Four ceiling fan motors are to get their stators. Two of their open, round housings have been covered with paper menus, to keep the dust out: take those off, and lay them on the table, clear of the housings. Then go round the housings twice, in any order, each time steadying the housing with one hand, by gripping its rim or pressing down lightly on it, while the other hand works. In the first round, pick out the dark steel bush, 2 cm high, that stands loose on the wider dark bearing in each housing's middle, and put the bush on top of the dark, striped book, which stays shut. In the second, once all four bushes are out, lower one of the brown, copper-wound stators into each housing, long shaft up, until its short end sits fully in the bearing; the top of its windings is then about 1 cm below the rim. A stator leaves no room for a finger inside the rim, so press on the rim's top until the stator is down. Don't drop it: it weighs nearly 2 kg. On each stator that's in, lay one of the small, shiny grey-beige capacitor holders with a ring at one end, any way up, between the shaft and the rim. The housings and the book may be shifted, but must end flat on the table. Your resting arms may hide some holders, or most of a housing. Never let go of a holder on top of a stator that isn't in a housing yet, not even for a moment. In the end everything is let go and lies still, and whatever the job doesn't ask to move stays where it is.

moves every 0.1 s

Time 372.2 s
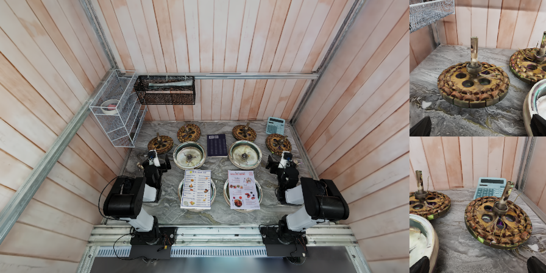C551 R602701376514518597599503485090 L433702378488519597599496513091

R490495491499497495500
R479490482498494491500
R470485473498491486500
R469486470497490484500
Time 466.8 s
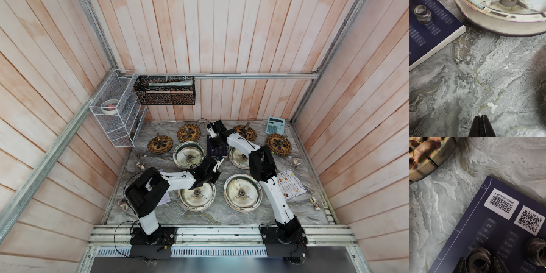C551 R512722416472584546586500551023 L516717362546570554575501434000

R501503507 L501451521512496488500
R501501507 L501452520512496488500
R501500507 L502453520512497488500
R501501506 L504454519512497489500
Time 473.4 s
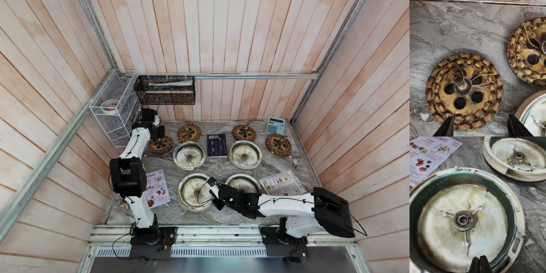C551 R505704327440560553565499576000 L432688408500582557600497505048

R503499484504502506500 L485519506492498502500
R503498485504502506500 L486519504492498501500
R504496490504503506500 L488518502493498501500
R503495492503503506500 L490517501493499501500
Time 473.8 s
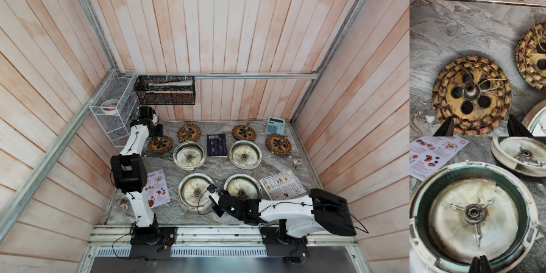C551 R505706321438558553564498577000 L428689410498584554600497508048

R504495493503502505500 L492516501494499502500
R504496494503502505500 L492517502494499502500
R505497493503502504500 L492517501494499501500
R504497493502502504500 L491517502494499501500
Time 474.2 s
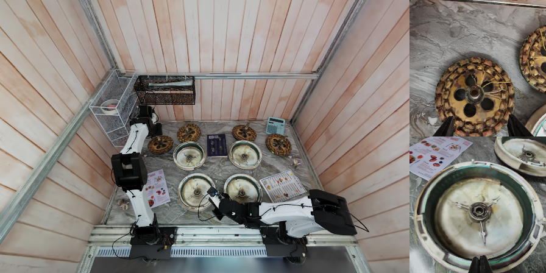C551 R504707318437556554564498577000 L427689412497584554600497509048

R504497495502502504500 L492517500494499501500
R505496499502502504500 L495516499495500501500
R506497501502502503500 L497516497495500501500
R506497501501502503500 L498516497495500501500
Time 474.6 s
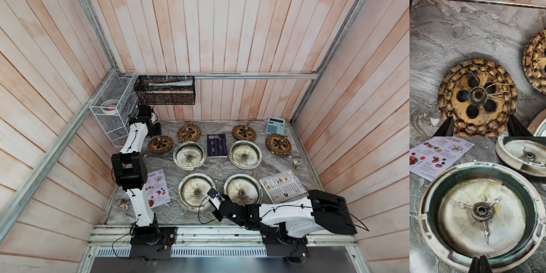C551 R504707317437555554564498577000 L426689413497585553599497510048

R505497501501502503500 L498516497495500501500
R505497501501502502500 L498516497495500501500
R504496501 L498514497495501501500
R502495500 L499510498497501501500
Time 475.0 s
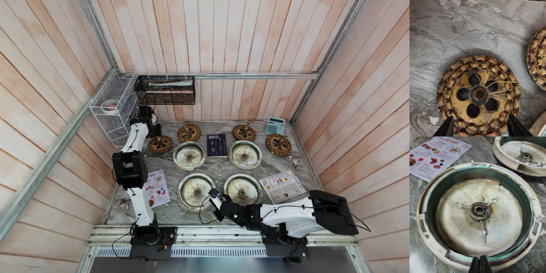C551 R505706318437554556565498576000 L425693412496587550599498510048

R501498500 L499504498
hold
hold
hold
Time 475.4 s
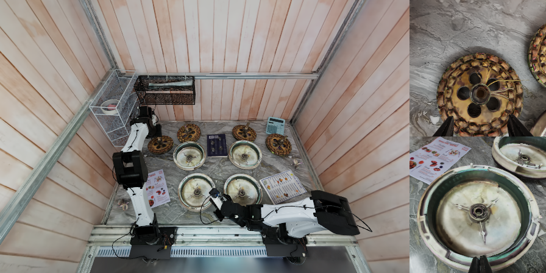C551 R506705318437553556566499575000 L425693412496587549600499510048

hold
R500507500 L499510505
R500511501 L498519509500500499500
R501513501 L498522511
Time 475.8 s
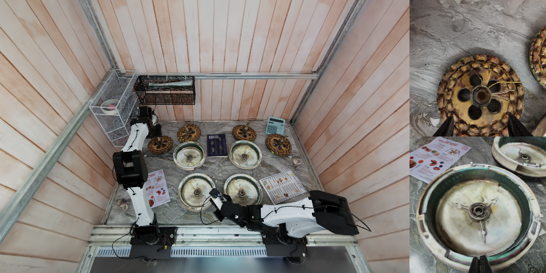C551 R506707318437553556566498575000 L425695413496587550600499510048

R500512501 L499526511
R499509502 L500524510
R498507502 L501520510
R499506501 L502514508
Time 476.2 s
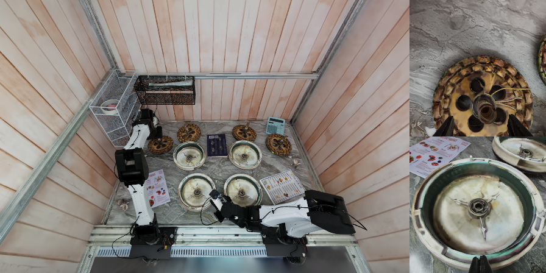C551 R506709317437553556566498575000 L424701415496587549599499510048

R499506500 L502513507
R499506501 L502513506
R500507501 L502514507
R500507501 L502516506
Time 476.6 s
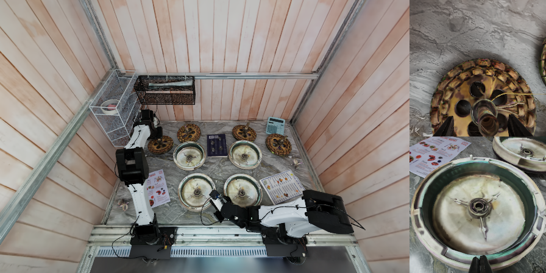C551 R506710317436553556566499575000 L424703416496587549599499510048

R500507501 L502516506
R500507501 L502515505
R500506501 L502511504
R500505500 L503509503
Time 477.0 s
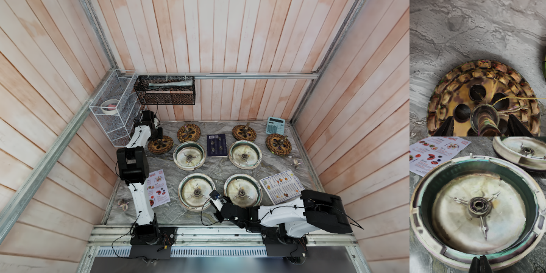C551 R506711317436552556566499575000 L424705417496587549599499510048

R499504501 L503507503
R500505501 L503507502
R500504500 L503508502
L503507502
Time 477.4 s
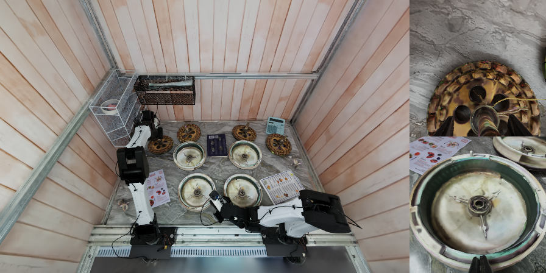C551 R506712317437553556566499575000 L424705418496587550599499510048

L502507501
L502505500
L502502500
L502499501
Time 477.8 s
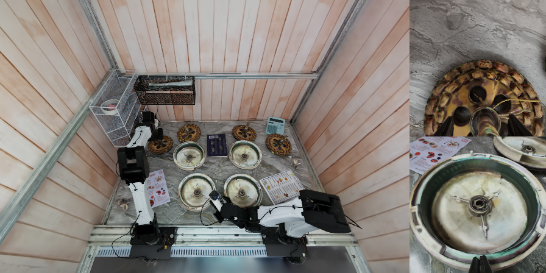C551 R506712317436553556565499576000 L424707418496587549599499510048

L502499501
hold
hold
R501501502 L501499500500500499460
R501501503 L500499500500500499460
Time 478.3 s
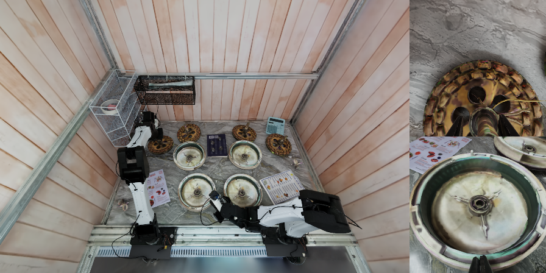C551 R506712318436553556565499576000 L424707418497587549600498509023

R501501503 L500491501500500500469
L499485501500499501486
R500501500 L498482501500499501486
L498478501501499501486
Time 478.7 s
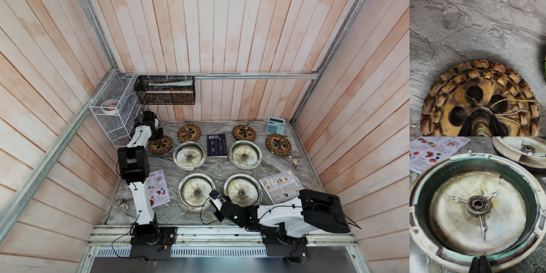C551 R506712318436553556565499576000 L424707418498588548600497510015

R501502500 L498474502
L499471502503500501490
L498468502503500501490
L498466502504500501490
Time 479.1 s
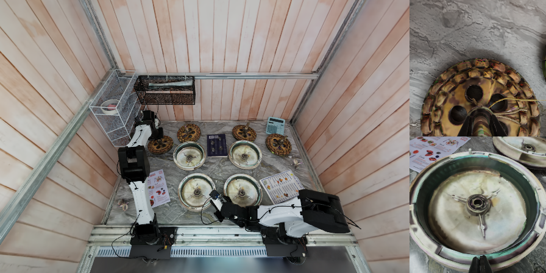C551 R506713318436553556565498576000 L424707418498589546599497510015

L498465503505500501490
R500501500 L498465503505499502490
L498465503506499502490
R500502500 L498464504506500502490
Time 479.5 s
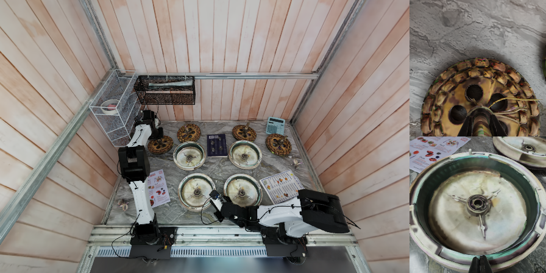C551 R506713318436553556565499576000 L424707418498589546599497510015

R500502500 L498464505507500502490
R500502500 L498464505507500502490
R501503499 L498464505507500501490
R501504499 L498464506507500501490
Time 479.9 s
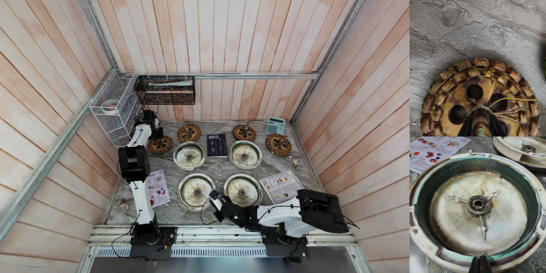C551 R506713318436553556565499576000 L424707418498589545599497510015

R501504499 L499463506508500502490
R501504499 L498464507508500502490
R502504499 L498465509509500502490
R502504499 L498464509510500502490
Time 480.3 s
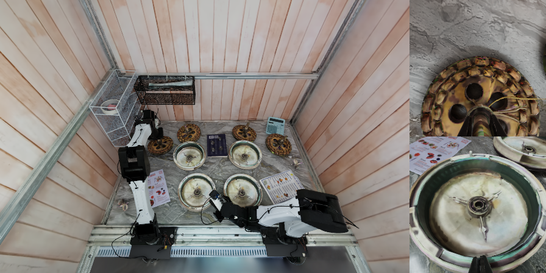C551 R505713318436552556565499576000 L425707416498590543599498510015

R502504499 L498464511510500502490
R502504499 L498464511511499502490
R503504500 L498465511511499502490
R503504500 L498466513511500501490
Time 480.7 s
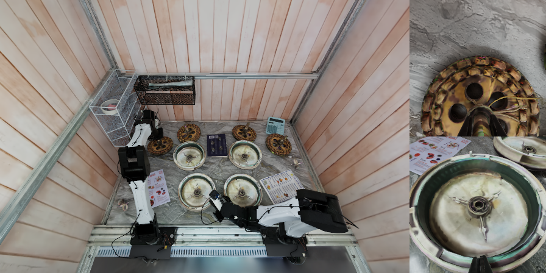C551 R505713318435552556565499576000 L425707416498591542599498510015

R503504500 L497466513511500502490
R502504499 L497467513511500501490
R502504499 L499468515512500501490
R502504500 L499469517513500501490
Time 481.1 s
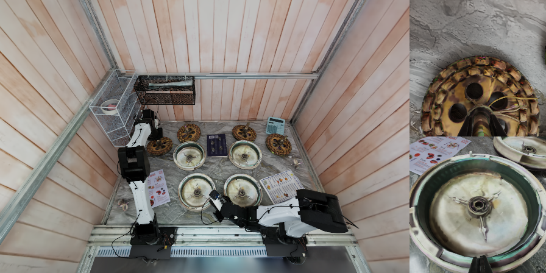C551 R505713318435552556565499576000 L424705415497591541599499510015

R503504500 L499471517512500501490
R503504500 L499477517511500501490
R502504500 L499486516509500500490
R503504500 L499495513506500500490
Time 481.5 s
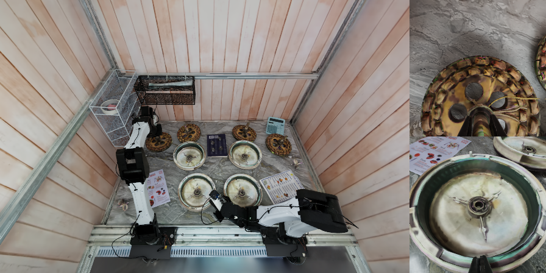C551 R505713318435552556565499576000 L424699417496588547599499510015

R502503500 L500501509504500500490
R502503499 L500503506
R502503499 L500504505
R502503500 L500505504
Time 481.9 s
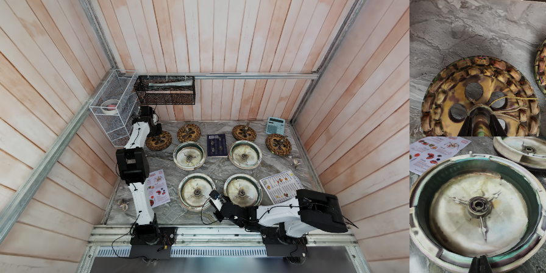C551 R505713318435552556565499576000 L424698418496587550599499510015

R503503500 L501505503
R503503500 L501505502
R502503500 L500506501
R502502500 L500506501
R502502500 L500506501
R501502500 L501506501
R502502500 L501506501
R501502499 L500501502
R501502499 L499497503501500500490
R501502500 L500488503
R502502501 L500480503
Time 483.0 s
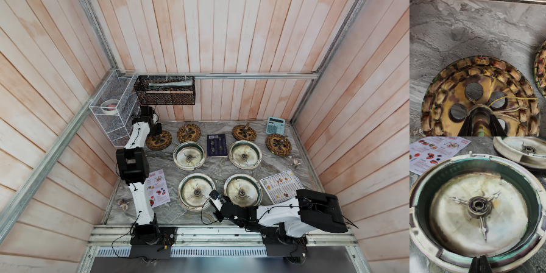C551 R505713318435552556565499576000 L424697419496586550599499510015

R502502500 L510465499501502497490
R501502500 L519453496502504494490
R501502499 L526454489503506493490
R501502500 L531459481502508492490
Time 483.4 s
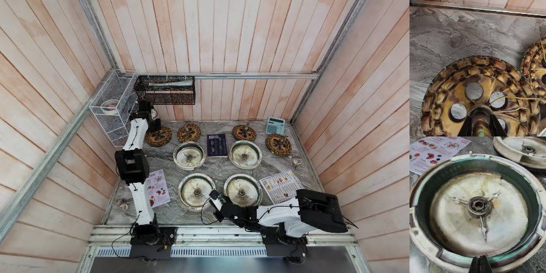C551 R505713318435552556565499576000 L426688419500585553600495508015

R502502500 L535467470501510494490
R502502500 L538468463501512495490
R502502500 L537470458503514496490
R502502500 L535473460504515497490
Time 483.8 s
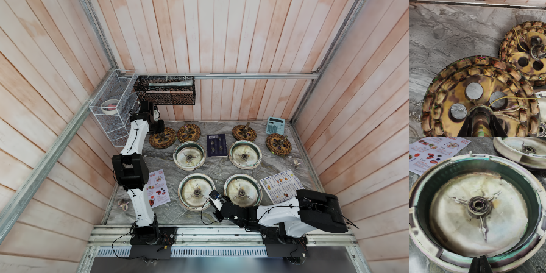C551 R505713318435552556565499576000 L435682409507585552600492500015

R502502500 L533478463506515498490
R501502500 L531482468507515499490
R501502500 L531485471507515499490
R501502500 L532486473508516499490
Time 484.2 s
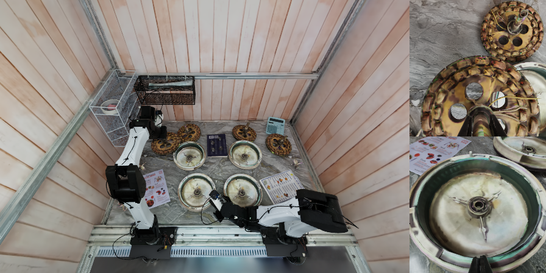C551 R505713318435552556565499576000 L442679396512585552599493489015

R501502500 L533486475509516499490
R501502500 L534487475509516498490
R502502500 L534488475509516498490
R501502499 L534489476509517497490
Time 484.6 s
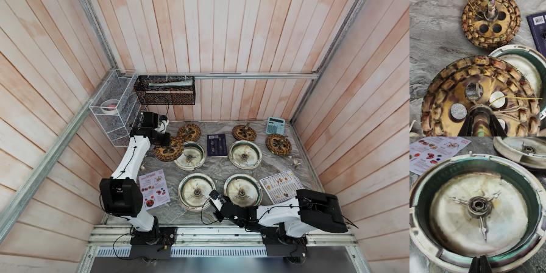C551 R505713318435552556565499576000 L450677385517583554597495477015

R501502499 L534491477508517498490
R501502500 L534492477508517498490
R502502501 L535493478508516498490
R502502500 L535493477508516497490
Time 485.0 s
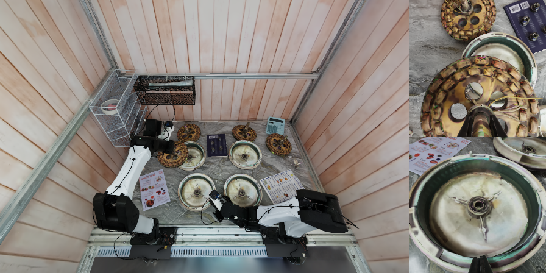C551 R505713318435552556565499576000 L457676374523581554594497465015

R501502500 L535493478508516497490
R501502499 L535493479508516497490
R502502500 L535494480508516497490
R501502500 L536495480507516497490
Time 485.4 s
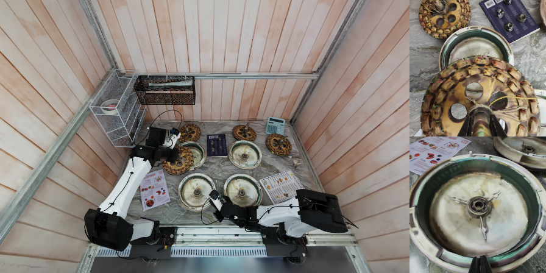C551 R505713318435552556565499576000 L465674363529579554589498454015

R502502500 L536496481507516497490
R501502500 L536496481507516497490
R502502500 L535498481507515497490
R502502500 L535499481507514497490
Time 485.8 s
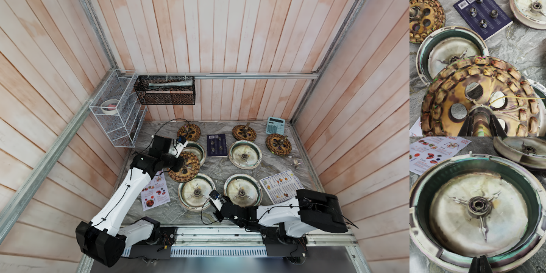C551 R505713318435552556565499576000 L474674352538577552581500442015

R501502500 L535503482506513497490
R501502500 L534505484506512497490
R502502500 L533510488505509497490
R501502500 L532513493506507497490
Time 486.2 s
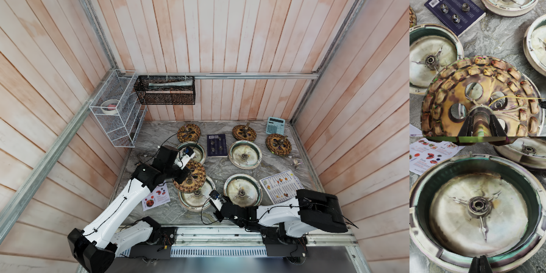C551 R505713318435552556565499576000 L480676342544577547573500432015

R501502500 L526508503506504497490
R501502500 L526506509506501496490
R501502499 L525502512507499495490
R501502500 L526501514508498494490
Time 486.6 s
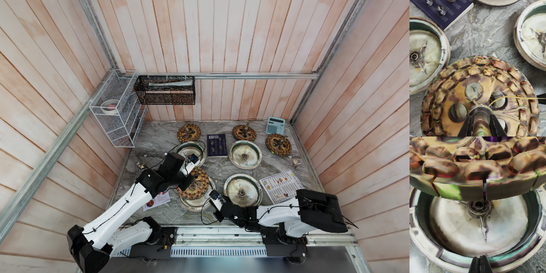C551 R505713318435552556565499576000 L485683336545578544570500429015

R501502500 L526501512507499493490
R502502500 L523501513506499494490
R501502500 L521500514506498494490
R502502500 L518498516507498495490
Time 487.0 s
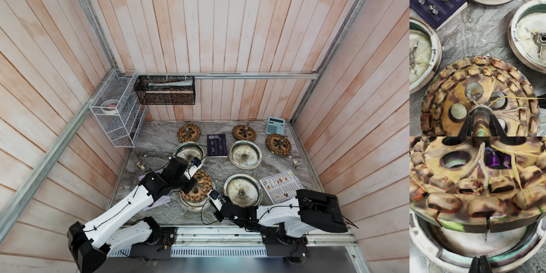C551 R505713318435552556565499576000 L488685334546577544570499428015

R502502500 L517497516507498495490
R501502500 L517497517507499495490
R501502500 L516496517507499495490
R501502500 L516496517507499495490
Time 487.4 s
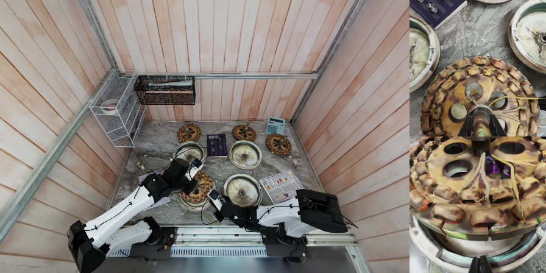C551 R505713318435552556565499576000 L488687334546577544571499429015

R501502499 L516495517507499495490
R501502499 L515495517507499495490
R501502500 L515495517507500495490
R502502500 L515495517507500495490
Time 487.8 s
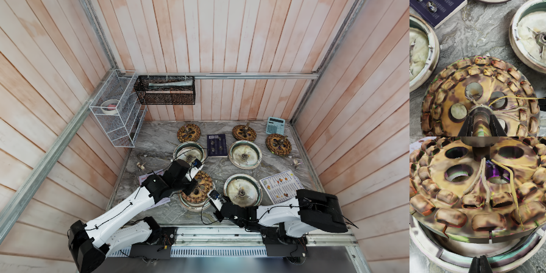C551 R505713318435552556565499576000 L488688334546577544571499429015

R502502500 L515494517507500496490
R502502500 L515493517507500496490
R502502500 L515492517507500496490
R502502500 L515492517507500496490
R502502500 L515492517507500496490
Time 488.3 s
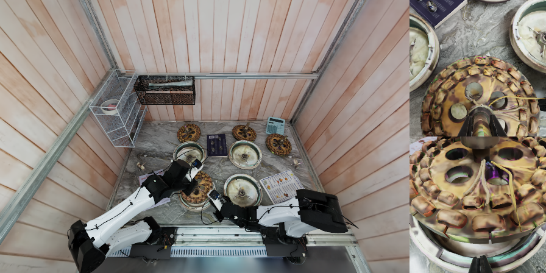C551 R505713318435552556565499576000 L488689334545577545571499429015

R502502500 L515492517507500495490
R502502500 L515492517507500495490
R501502500 L514490516507500494490
R501502500 L514487515508500494490
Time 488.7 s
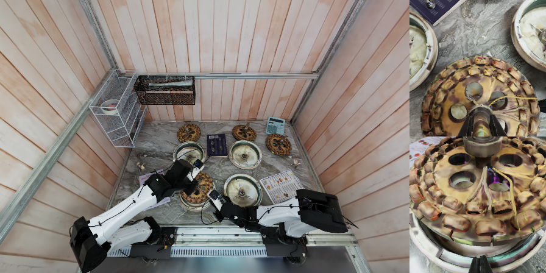C551 R505713318435552556565499576000 L489690334544578544571500429015

R501502500 L513485514508500493490
R501502500 L513484514508500492490
R502502500 L512484513508500492490
R502502500 L512484513508500492490
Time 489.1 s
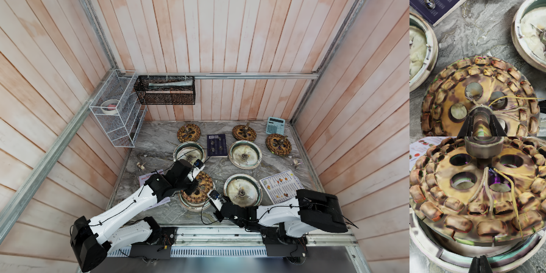C551 R505713318435552556565499576000 L489691335544579544571500429015

R501502500 L512484513508500493490
R501502500 L511484513508500493490
R501502500 L511487510507500494490
R501502500 L511490507506501495490
R501502500 L511491506505501495490
R501502500 L511493507505501494490
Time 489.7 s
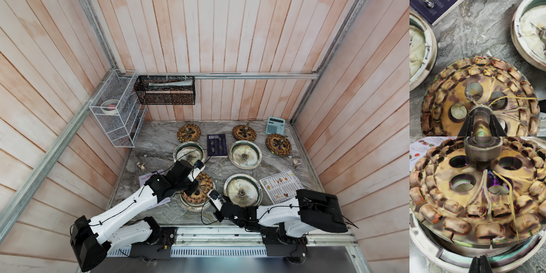C551 R505713318435552556565499576000 L489691334544579543570500429015

R501502500 L511495508505501494490
R501502499 L511496509506501494490
R501502499 L511495510506500494490
R502502500 L512492511507500493490
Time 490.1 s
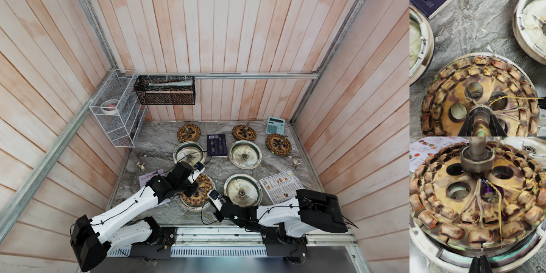C551 R505713318435552556565499576000 L489695333542580542570500429015

R502502501 L513490512507500493490
R502502501 L514487512508500492490
R501502500 L514486512508500492490
R501502499 L513486512507501493490
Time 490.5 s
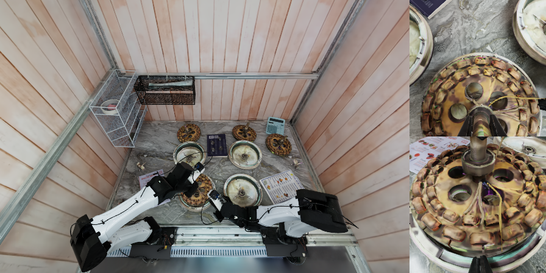C551 R505713318435552556565499576000 L489695333543580543570500429015

R501502499 L512485511507501493490
R501502500 L512486511507500493490
R502502500 L512486511507500493490
R502502500 L512486511507500493490
R502502500 L512486511507500493490
R502502500 L512486511507500493490
R502502500 L512487511507500494490
R501502500 L511488511507500494490
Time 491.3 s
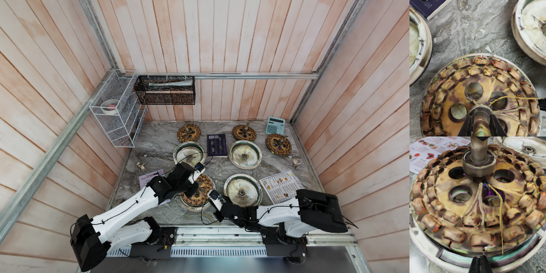C551 R505713318435552556565499576000 L489695333543580542570500428015

R502502500 L511489511506500494490
R502502500 L511491512506500494490
R501502500 L511492512506500494490
R501502500 L511494512506500494490
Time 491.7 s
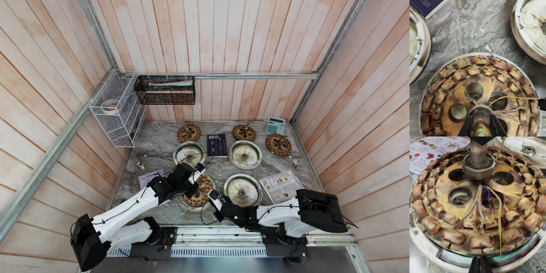C551 R505713318435552556565499576000 L490696333543580542570500428015

R501502500 L510494512506500494490
R501502500 L510495512506500494490
R501502500 L510496511506500494490
R501502500 L509495511507499493490
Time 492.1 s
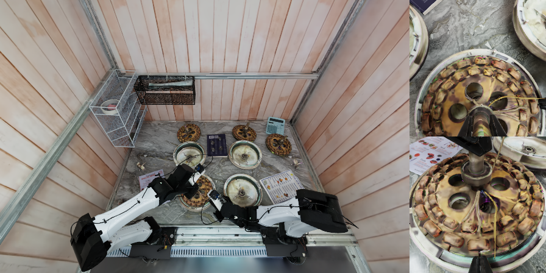C551 R505713318435552556565499576000 L489699333543580542570500428015

R501502500 L509493511507499493490
R501502499 L508491510507499493490
R501502499 L508489510507500493490
R501502499 L508489510506500493490
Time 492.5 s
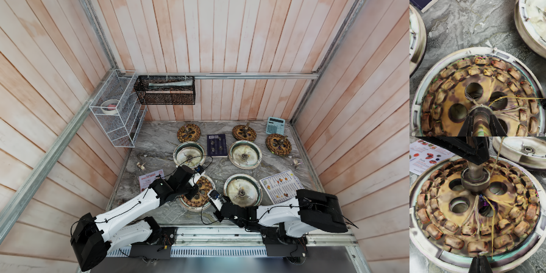C551 R505713319436552556566499576000 L489701333543580542570500428015

R501502500 L508489510506500494490
R501502500 L508489510506500494490
R501502500 L509491510506500494490
R501502499 L508492510506500494490
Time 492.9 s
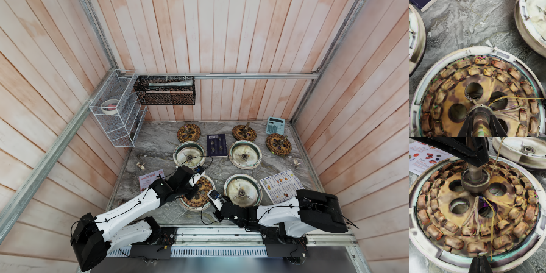C551 R505713319436552556566499575000 L489701333543580542570500428015

R501502499 L509492510506500494490
R501502499 L509495511505500495490
R501502499 L509497511504500496490
R501502499 L509499511503499497490
